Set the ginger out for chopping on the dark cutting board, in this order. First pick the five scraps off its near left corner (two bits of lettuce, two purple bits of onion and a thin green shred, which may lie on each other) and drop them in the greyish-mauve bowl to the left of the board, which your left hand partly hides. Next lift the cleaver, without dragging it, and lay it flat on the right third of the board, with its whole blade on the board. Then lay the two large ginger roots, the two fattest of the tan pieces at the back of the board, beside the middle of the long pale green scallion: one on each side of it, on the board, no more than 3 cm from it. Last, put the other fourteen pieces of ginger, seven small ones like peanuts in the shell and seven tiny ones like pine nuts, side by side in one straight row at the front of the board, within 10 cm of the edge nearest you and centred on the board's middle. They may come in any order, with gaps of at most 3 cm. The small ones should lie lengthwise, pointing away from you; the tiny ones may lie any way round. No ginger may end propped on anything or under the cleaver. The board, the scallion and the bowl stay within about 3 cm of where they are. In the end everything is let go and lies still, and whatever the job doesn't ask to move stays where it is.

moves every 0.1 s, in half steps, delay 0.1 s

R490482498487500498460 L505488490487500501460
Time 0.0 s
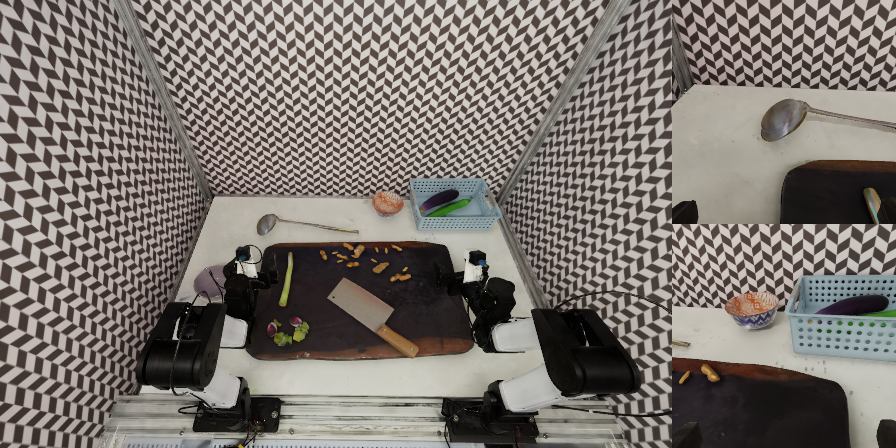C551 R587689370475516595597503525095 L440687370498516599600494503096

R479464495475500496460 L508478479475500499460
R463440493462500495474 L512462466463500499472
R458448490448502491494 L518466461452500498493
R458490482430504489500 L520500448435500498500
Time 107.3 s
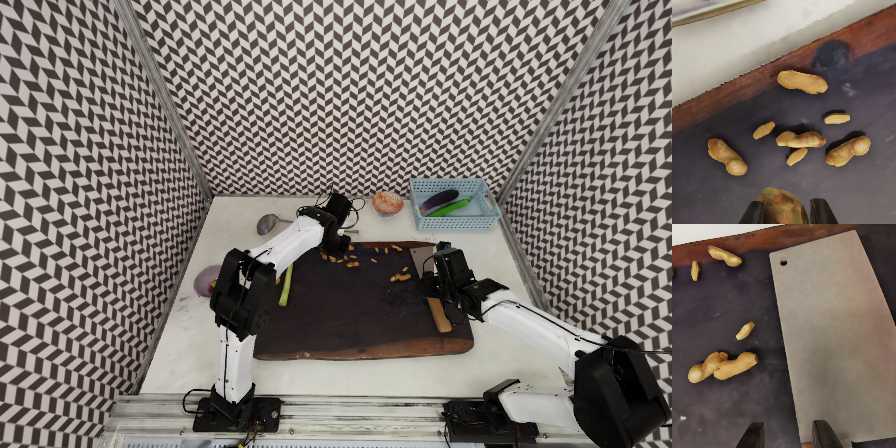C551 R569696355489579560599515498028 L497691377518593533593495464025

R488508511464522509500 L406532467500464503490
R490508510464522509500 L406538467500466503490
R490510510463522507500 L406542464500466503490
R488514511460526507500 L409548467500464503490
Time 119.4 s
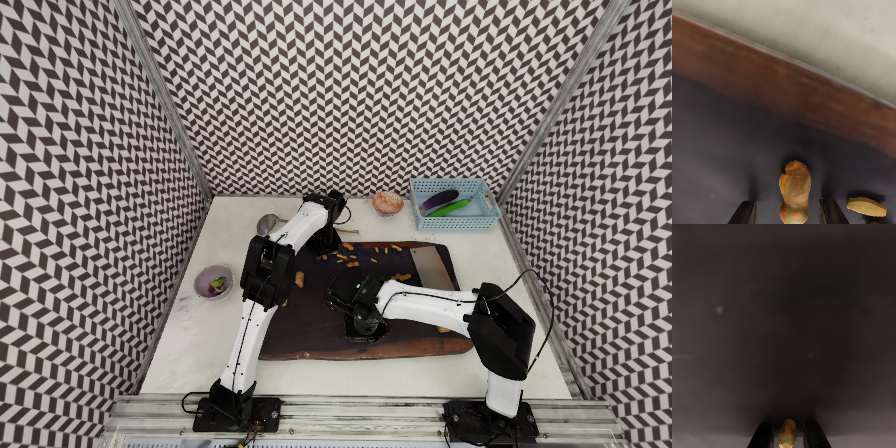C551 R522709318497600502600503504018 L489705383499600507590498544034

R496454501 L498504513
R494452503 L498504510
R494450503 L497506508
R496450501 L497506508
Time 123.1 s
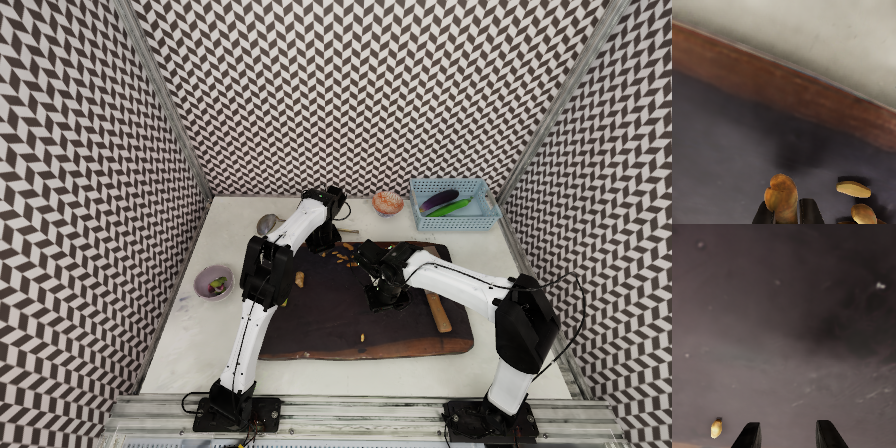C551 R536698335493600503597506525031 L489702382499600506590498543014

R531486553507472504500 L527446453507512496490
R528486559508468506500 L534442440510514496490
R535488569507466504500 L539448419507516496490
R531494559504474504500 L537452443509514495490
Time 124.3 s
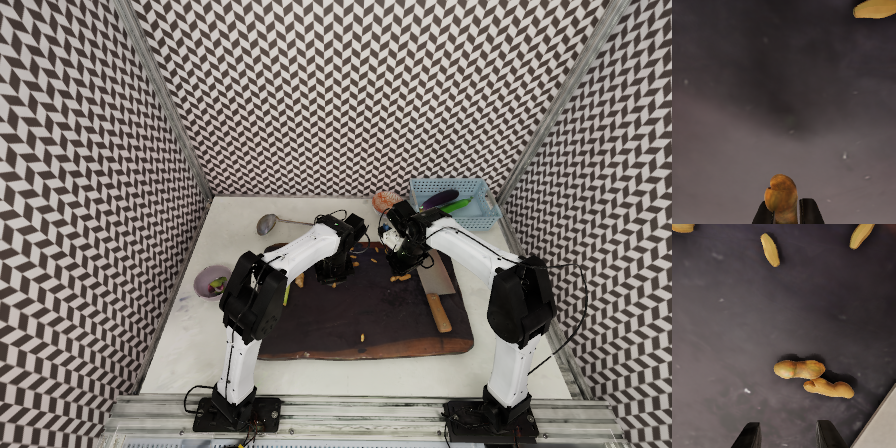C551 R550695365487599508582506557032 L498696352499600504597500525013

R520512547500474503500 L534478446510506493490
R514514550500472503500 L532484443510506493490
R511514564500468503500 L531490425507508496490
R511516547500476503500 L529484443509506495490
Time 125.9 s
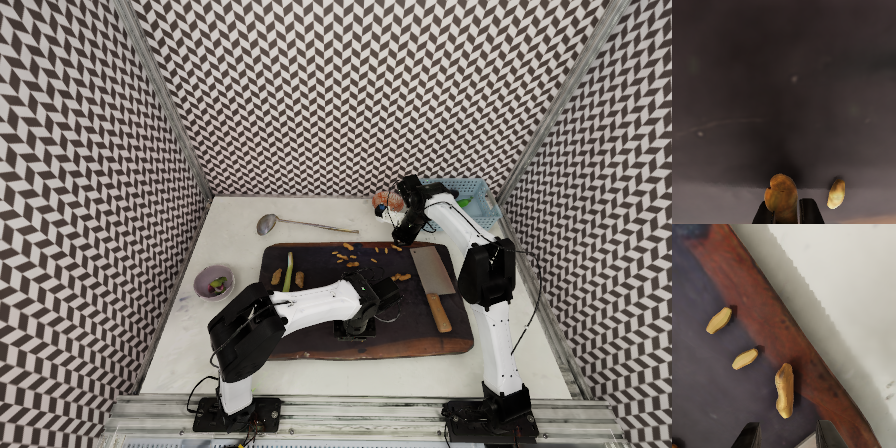C551 R555699395483598511553500585032 L510703318500600505600499505013

R503514500 L507504502507498496490
R503514500 L507506502507500496490
R503514500 L504512499506500497490
R503512500 L504510499
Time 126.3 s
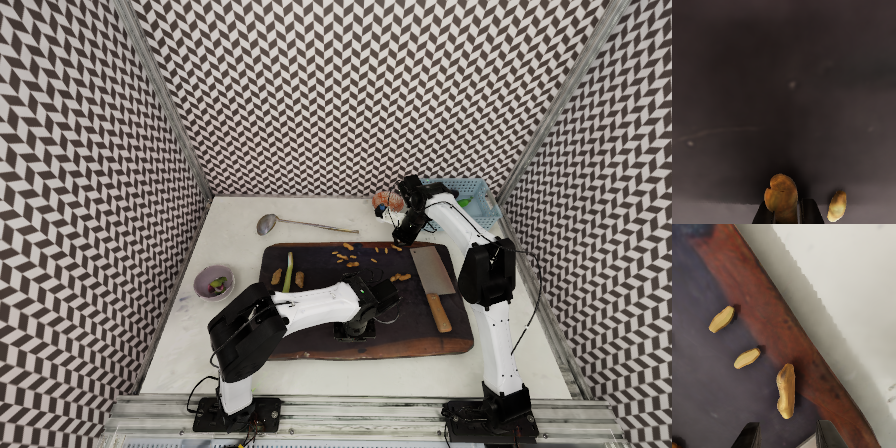C551 R555700395481598510552502585032 L510705318502600506600498506013

R500506500 L506504500
L506500500
L504498499
hold
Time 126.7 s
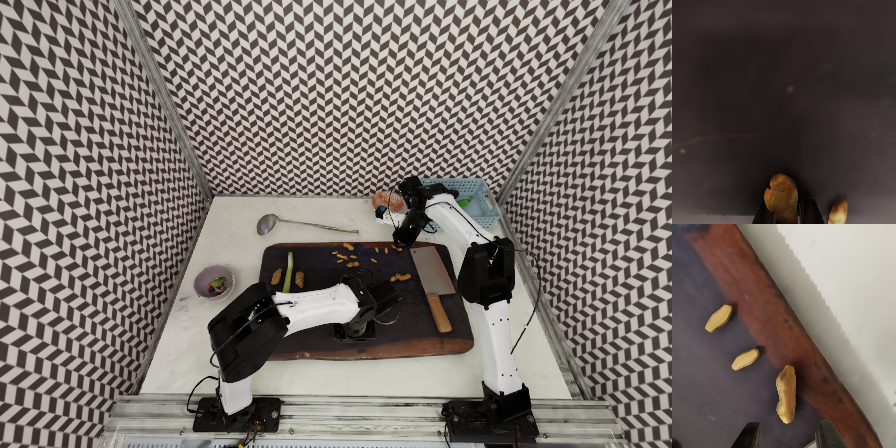C551 R555701395481598508552503585032 L510706318503600506600497506013

hold
hold
hold
hold
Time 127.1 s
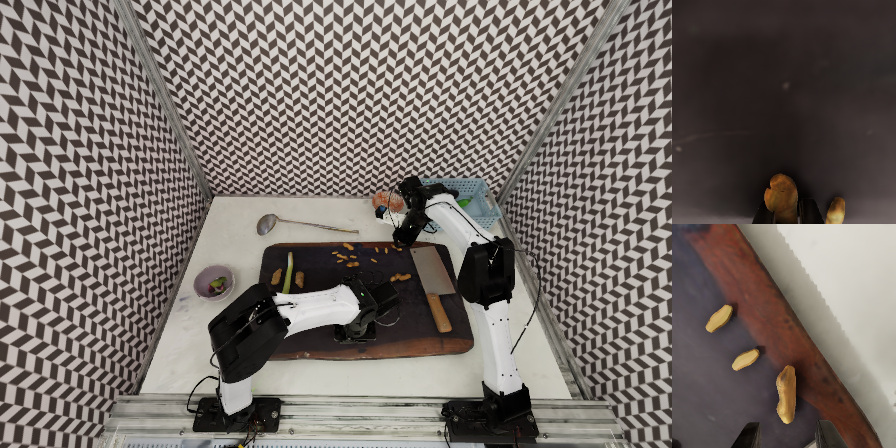C551 R555701395481598508552503585032 L511706318503600507600497505013

hold
hold
hold
R497506500499504499500 L499498501500500500514
R493514501497506497500 L499498501500500500509
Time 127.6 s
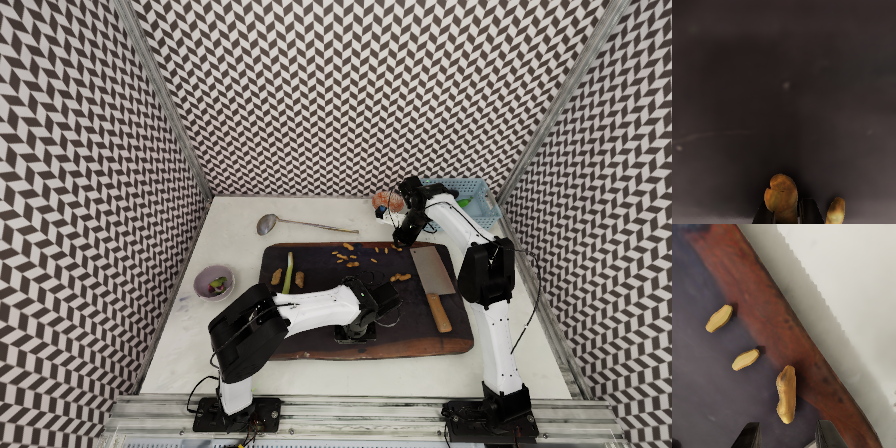C551 R555701395481598508552503585032 L511706318502600508600497506014

R494520503499508496500 L500498500500500500507
R497524506499512496500
R496530504499510496500 L500490500
R497538503500506497500 L500480500
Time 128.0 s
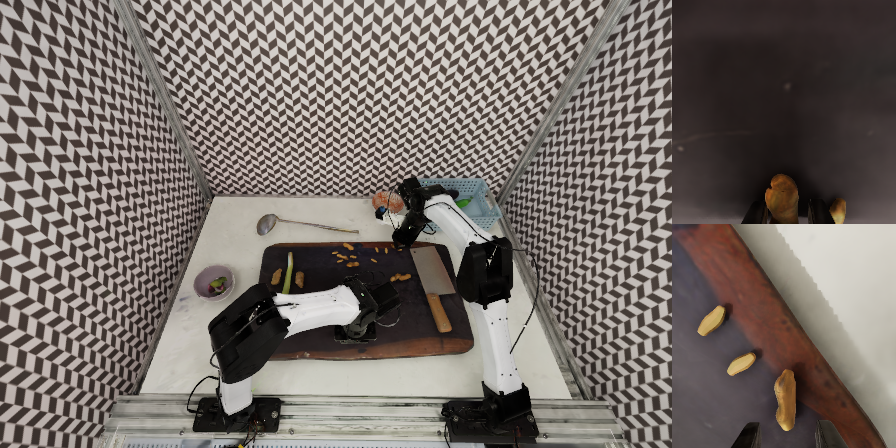C551 R555703395481598508555504584032 L511706318502600508600497506022

R497536500 L500482500
R497528500 L500472500
R496514504 L504464502
R496510504 L506458503
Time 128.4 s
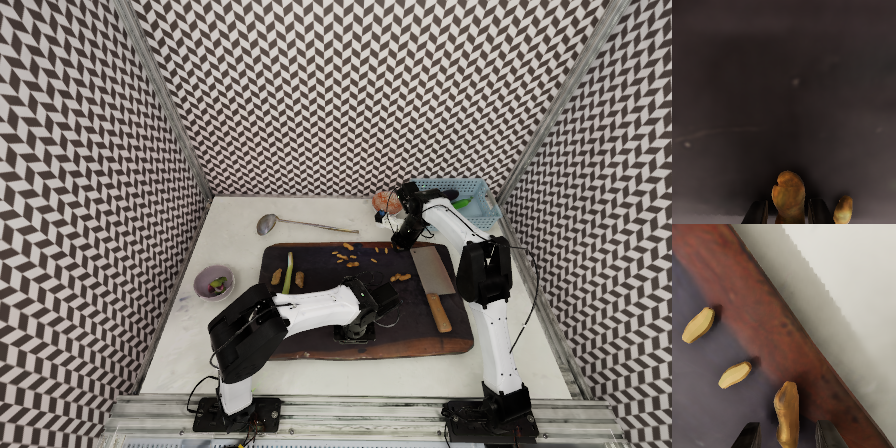C551 R555707394482598507555505583032 L510706318501600507600499506022

R496512501 L507456504
R497510503 L506460503
R497510500 L504462502
R497512500 L504464502
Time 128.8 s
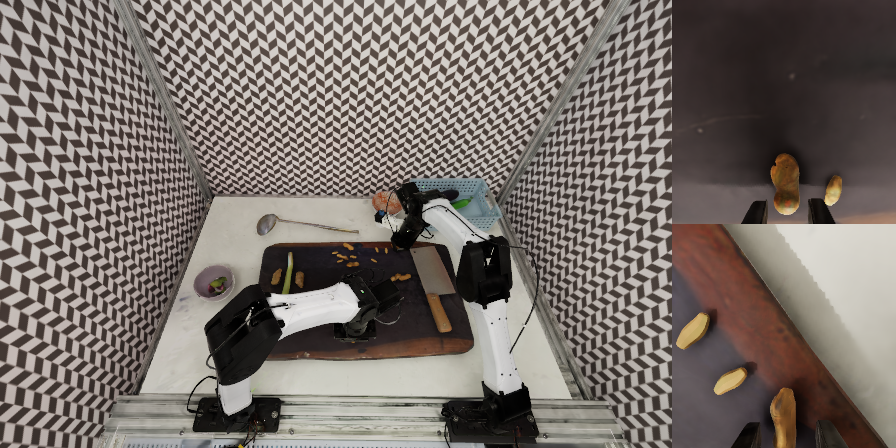C551 R555707395481598508556504583032 L510702318501600507600498506022

R499512499 L504466502
R497508500 L504472502
R497508500 L504476502
R497508500 L507480502
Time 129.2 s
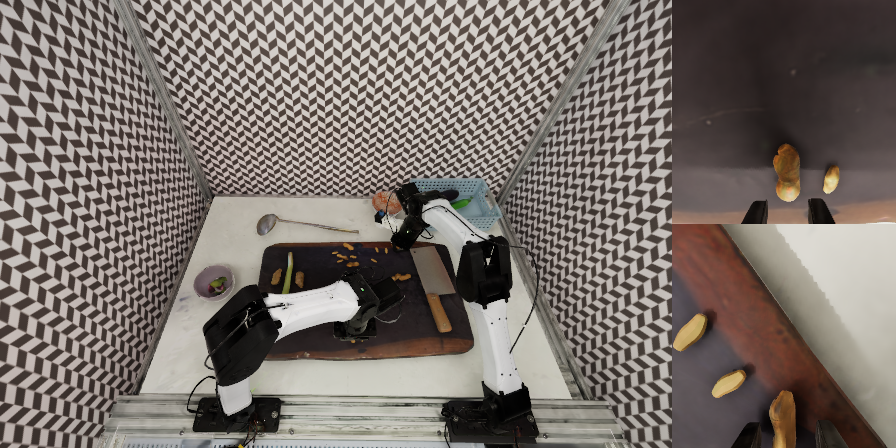C551 R555708395481598508556504583032 L510700318501600507600499506022

R497508500 L507480502
R499508499 L508480503
R499508499 L507482502
R501506499 L503490500
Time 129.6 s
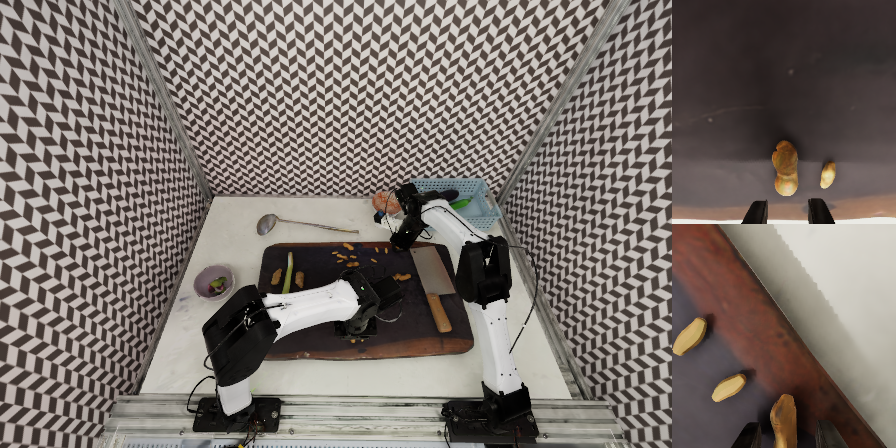C551 R555708395482598508556503583032 L510699318502600508600498506022

hold
hold
hold
hold
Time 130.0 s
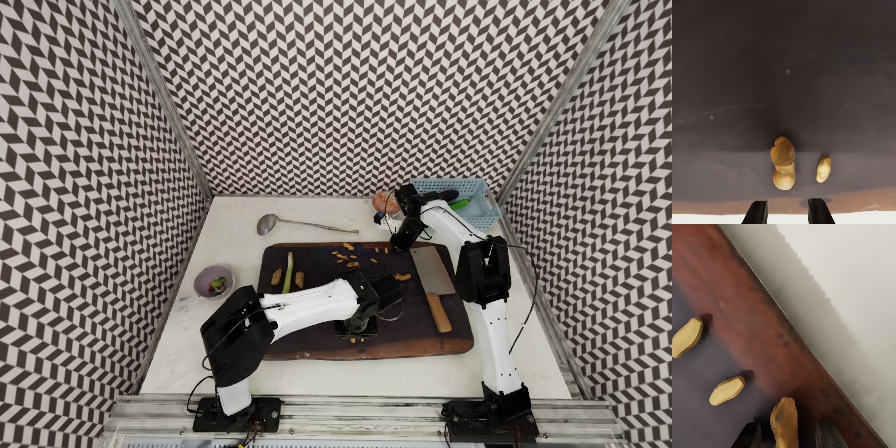C551 R555709395483598508556503583032 L510698318502600508600497506022

R500498500500500500469
R500498500500500500469
R500498500500500500487
R500498500500500500490
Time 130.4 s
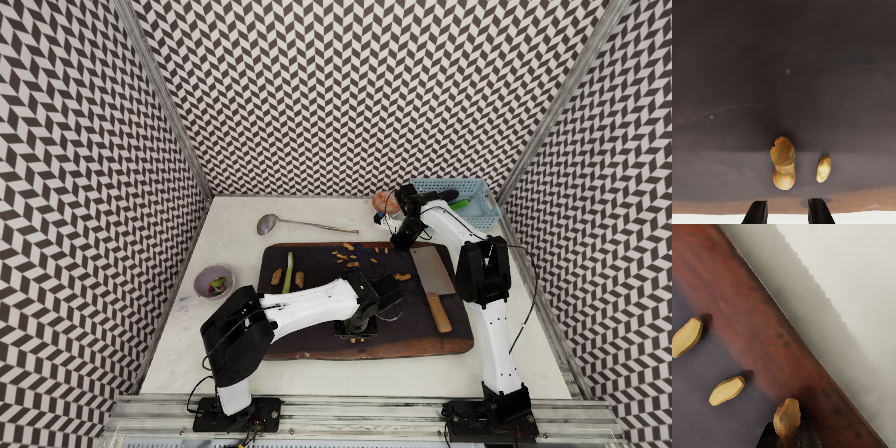C551 R555709395483598508556503583011 L510698318502600508600497506022

R500498500500500500490
R500498500500500500490
R500490500
R500480500
R499460501 L486496511499514499507
R499440501 L468490522500528497507
R493444484500510500490 L445486538500538497505
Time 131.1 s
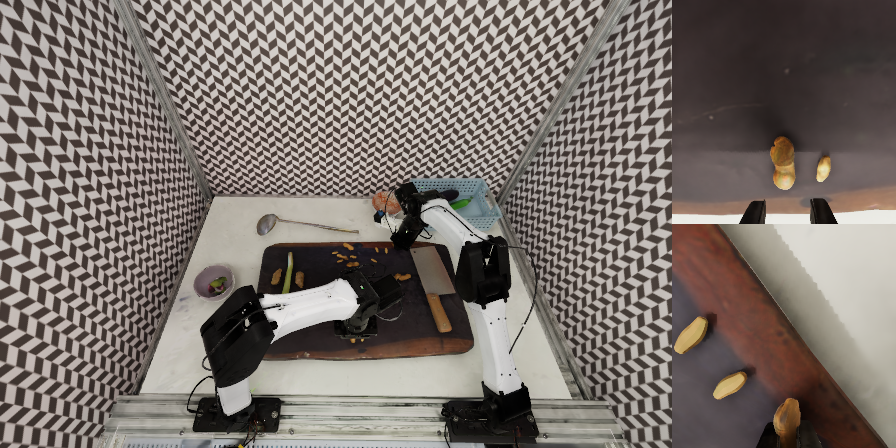C551 R555706395483598508556503583011 L510697318503600508600497503026

R491458464499518499490 L429488550500542497500
R489470450496522498490 L433492549499542499500
R479454440501526499490 L439498543500544500500
R472438441510530502490 L445500541500546500500
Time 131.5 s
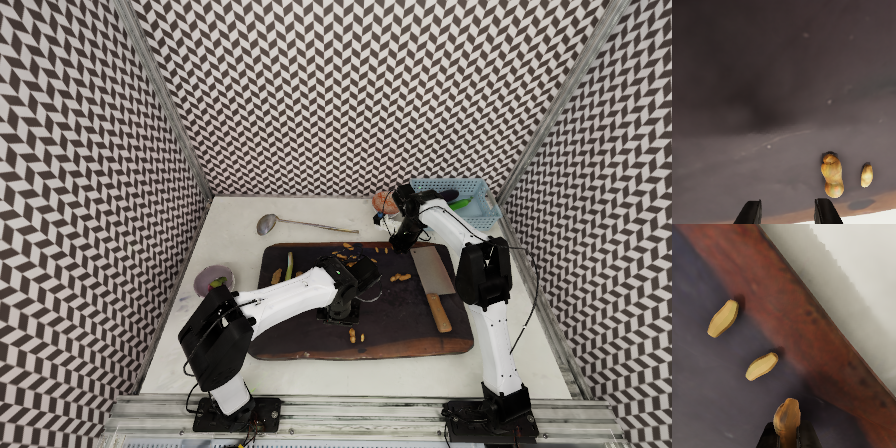C551 R554706389486599504562506578011 L500694326506600508599495488029

R470434433511534503490 L443500542499546499500
R467440432513536505490 L448498546500546497500
R467450435513536505490 L452498545500548497500
R468458437511538503490 L458498542500548497500
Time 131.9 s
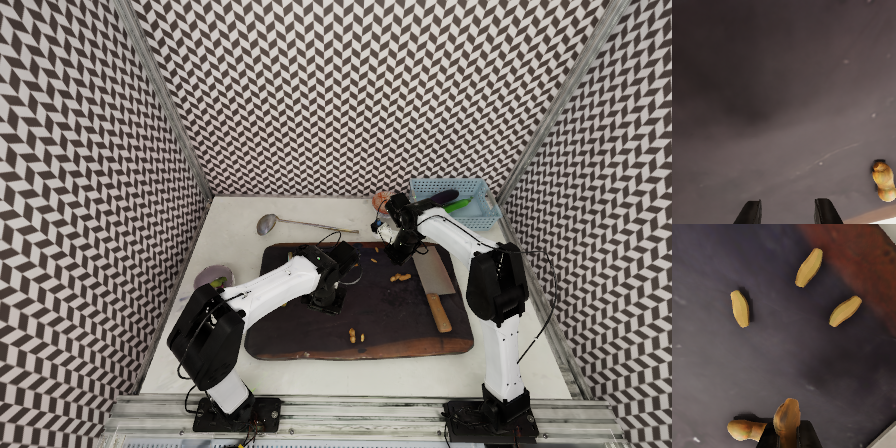C551 R549701374488599505572505569011 L491693334507599507596495471029

R470464435511538503490 L467498544502548496500
R470464435511538503490 L476498547502548496500
R471466434513540505490 L484496550502548496500
R471468434513540505490 L493500554502546496500
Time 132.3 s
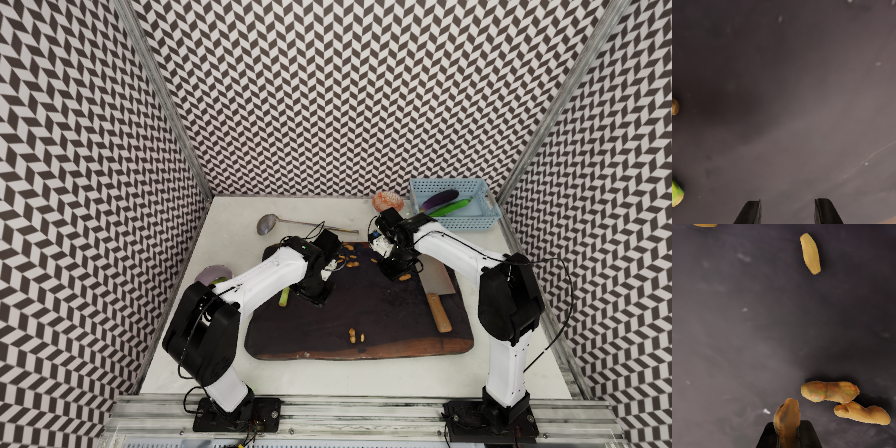C551 R544700360490599507582504558011 L484692340509599507588495453029

R470472433513540505490 L498506551500546497500
R471476434511540506490 L501510548500544497500
R471482434511540506490 L510508548500544497500
R472484433511542506490 L515508551500544497500
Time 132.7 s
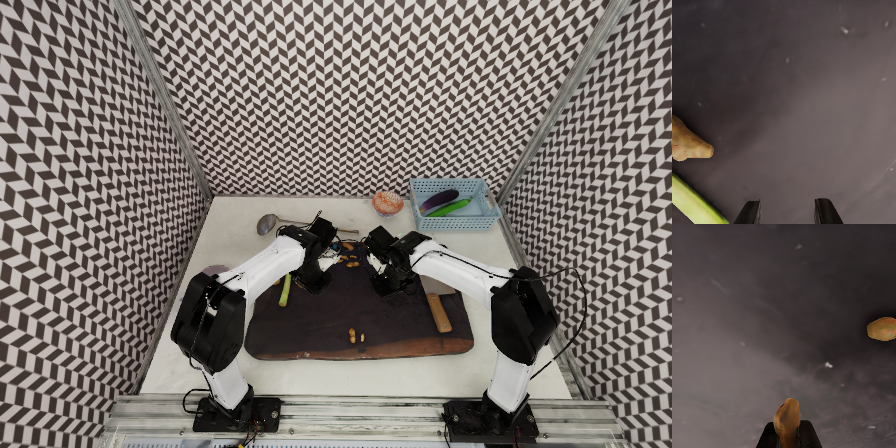C551 R539699346492599509590503544011 L484692348511599506577495436029

R471486434511542506490 L521510552499544496500
R471490434511542506490 L528512550500542494500
R472492435511542506490 L532514549499540496500
R474496434511542506490 L537514548499540496500
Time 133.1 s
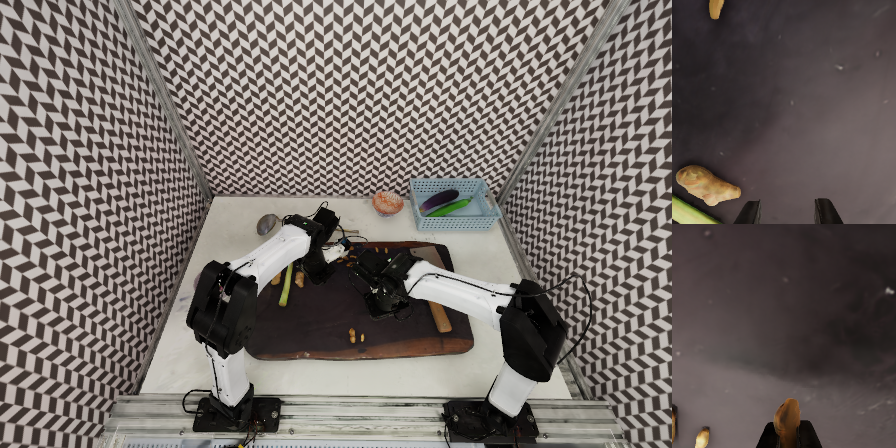C551 R534701331495599511595502530011 L487692356514599506563496422029

R483490461511532506490 L527514535499530496500
R484492468512534507490 L538518535499534496500
R483496470512536507490 L551518540499538496500
R487496471513534505490 L555518544500536494500
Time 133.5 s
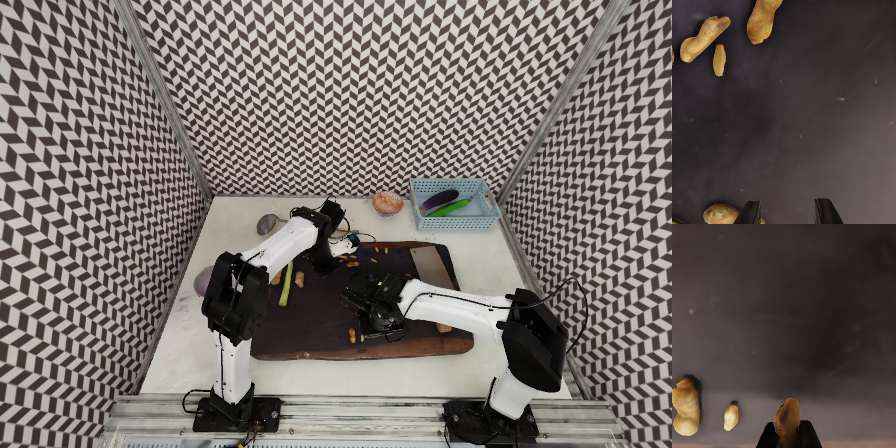C551 R530703321496599513599501516011 L492692363515599505550497414029

R489500483511524506490 L561524539499538496500
R497502503511516506490 L557524529497536497500
R502506511510510505490 L558522530499534496500
R501504513510506505490 L549522523497530497500
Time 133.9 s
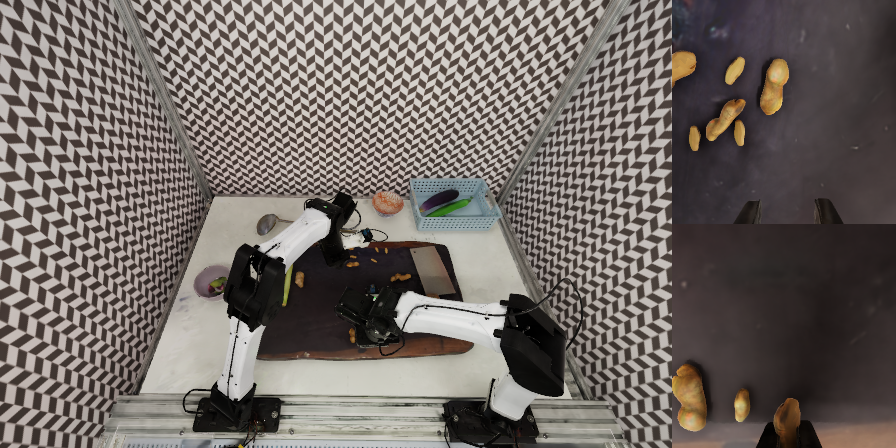C551 R528706316497599515600502507011 L500693371517598505536499407029

R498498516507504504490 L532522511496522498500
R500498514507504504490 L528522509496520498500
R501500513507504502490 L524524508496520498500
R501502510507502502490 L527524511497520497500
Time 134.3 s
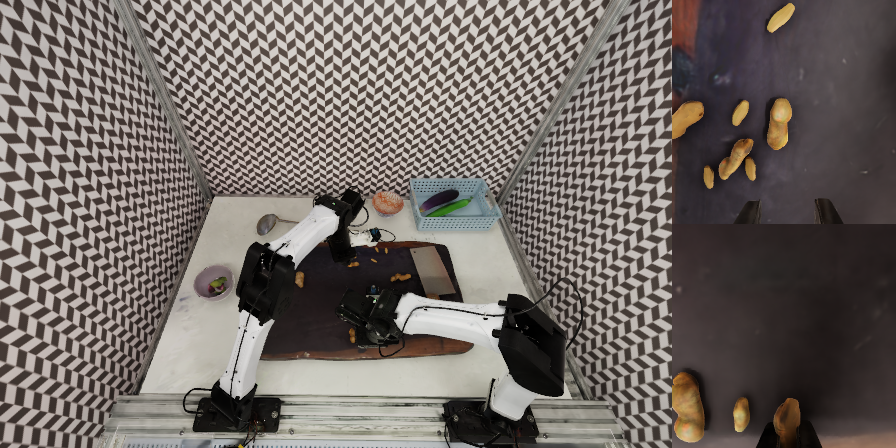C551 R528707316496599517600503505011 L505694375518598505527500404029

R504502510506502500490 L527526508496518496500
R504502510 L524524505494516497500
R504504510 L525524506496516496500
R504504510 L524524508496516496500
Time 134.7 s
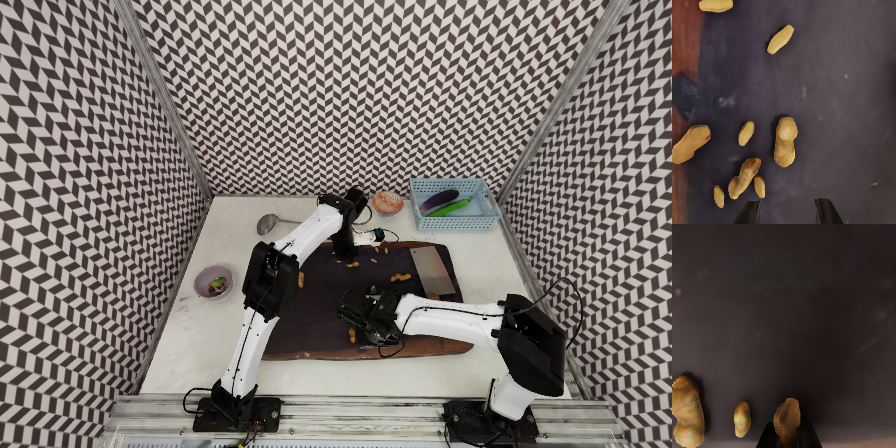C551 R528708317495598517600504505011 L508695377519598505520501402029

R507504510 L520524503494514497500
R505502511 L516524502494512497500
R505500509 L513522499496508498500
R505498509 L510522496494506497500
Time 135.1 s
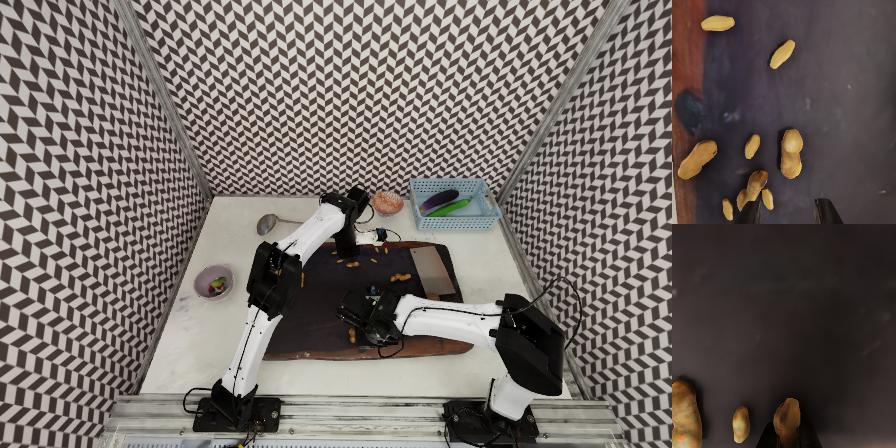C551 R528709317495598517600504505011 L509695378520598504516501401029

R505498509 L511522498494506497500
R507498510 L510522499494506497500
R505498509 L507520499496504498500
R504498507 L506512500
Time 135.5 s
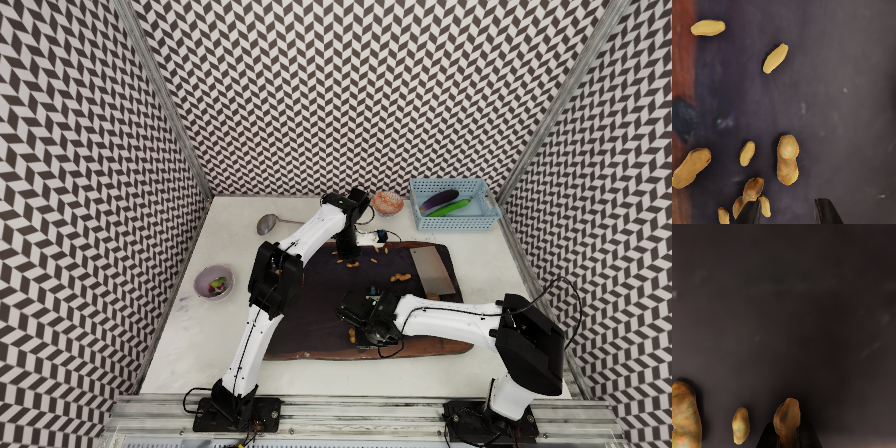C551 R528709317495598517600504505011 L510697378520598502514500401029

R505498506 L504502502
R504498504 L504498502
R504498504 L503498503
R504498504
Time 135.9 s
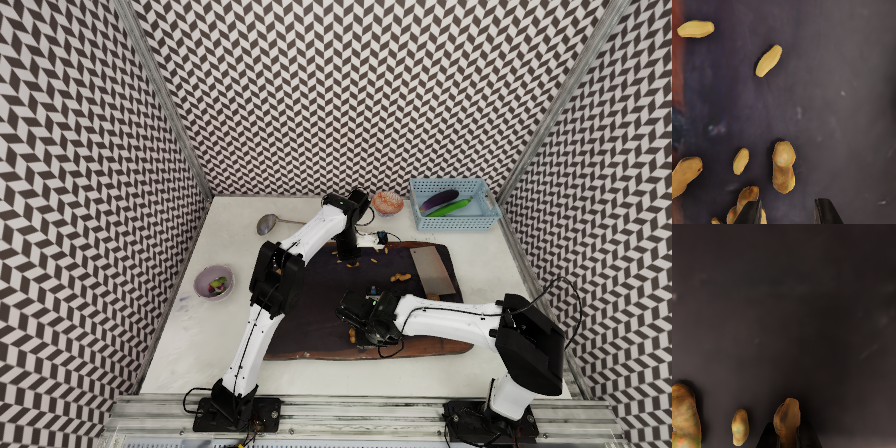C551 R528709317496598518600503505011 L510698377520598501513498401029

R503500503 L503498503
hold
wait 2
R501498501500500500514 L507508502
R501498501500500500509 L513516502500498500500
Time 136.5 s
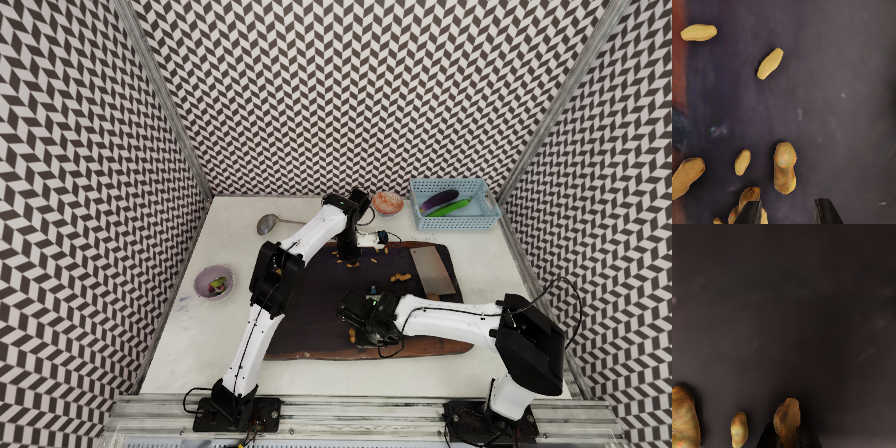C551 R528709317496598519600503505011 L511698377521598501513499401029

R501498501500500500507 L513522502
R496500496 L510524502499494501500
R496490493 L503528503499494501500
R496480493 L500534503499494501500
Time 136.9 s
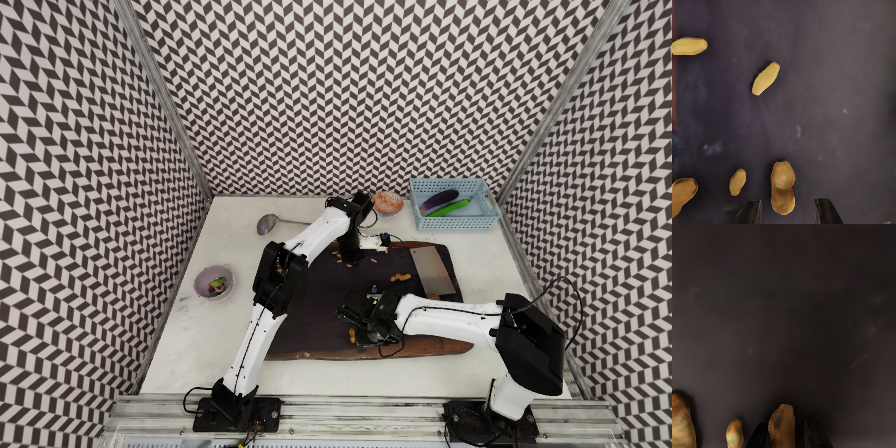C551 R528709318497598520600503504020 L513701378521598501513498401029

R497482494 L497530500
R497472494 L493528496
R493464496 L492524494
R490458498 L492522494
